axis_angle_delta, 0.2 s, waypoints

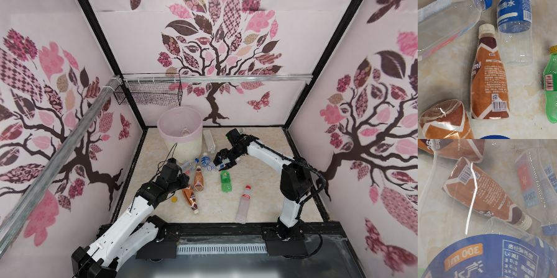R 302 5 162, -10 65 -75, 81 49 31, 55. L 215 180 174, 57 -32 -76, 5 -91 42, 28. Camera -125 54 897, 64 0 -77, -1 -100 -1

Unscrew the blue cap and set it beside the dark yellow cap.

right gripper: 4.5
left position: -0.4 3.1 -4.5; rotation: 0.91 0.23 -0.35 10.5; gripper: 1.8
